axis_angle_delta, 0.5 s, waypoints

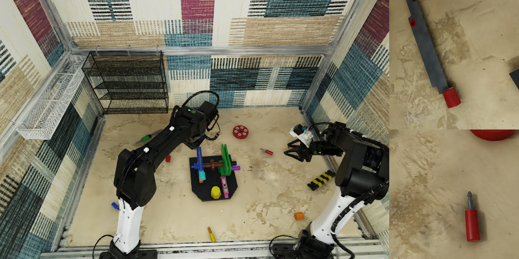R 386 -351 105, 43 67 -61, 81 -58 -6, 50. L 396 94 183, 45 23 -87, -47 -76 -44, 38. Camera -147 70 872, 65 -2 -76, -4 -100 -1

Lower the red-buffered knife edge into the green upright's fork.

right position: 1.1 -1.0 -6.3; rotation: -0.71 -0.68 -0.16 4.2; gripper: 5.1
left position: -0.1 1.2 1.4; rotation: 0.63 -0.75 0.20 3.6; gripper: 3.8
